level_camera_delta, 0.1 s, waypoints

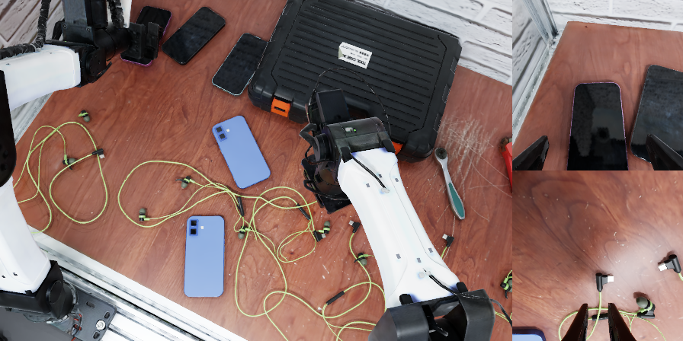R 138 715 188, 5 100 0, 42 -2 -91, 22. L -238 699 538, 22 63 75, 96 0 -29, 94. Camera 758, 1 95 30, 100 -1 0

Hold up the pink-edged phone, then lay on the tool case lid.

R499499501501500501499 L500503500499500500501
